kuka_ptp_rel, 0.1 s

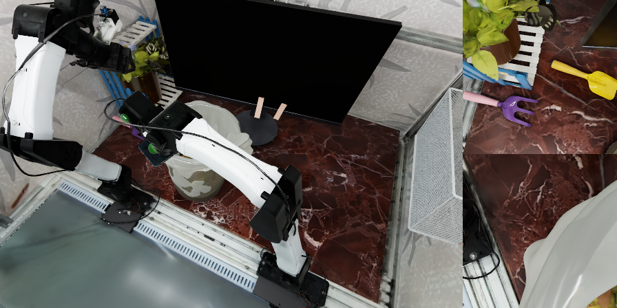R joints 82 111 120 -71 10 9, 97 146 264, 25 45 -86, 93 -37 7, 11. L joints 12 71 108 -90 1 0, 234 355 379, 59 13 -80, 20 -98 -1, 69. Camera -172 -191 811, 51 25 -82, 43 -90 0

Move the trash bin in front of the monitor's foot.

R: PTP_REL {A1 -0.11, A2 -0.49, A3 -1.37, A4 1.01, A5 -0.27, A6 -0.17}
R: GRIP(4.0)
L: GRIP(70.4)
